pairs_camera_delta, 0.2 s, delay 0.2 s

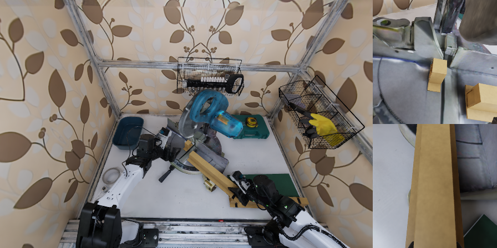R 221 302 782, -58 1 81, 67 -56 49, 30. L -74 115 835, 59 -15 79, 78 34 -52, 94. Camera 909, 2 -65 -76

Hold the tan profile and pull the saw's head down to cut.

R: position x=+0 y=-1 z=+0 rotation rx=+0.3 ry=-0.1 rz=+0.1 grip=-19 | L: position x=-3 y=+1 z=+16 rotation rx=+0.4 ry=-0.3 rz=-1.2 grip=+1
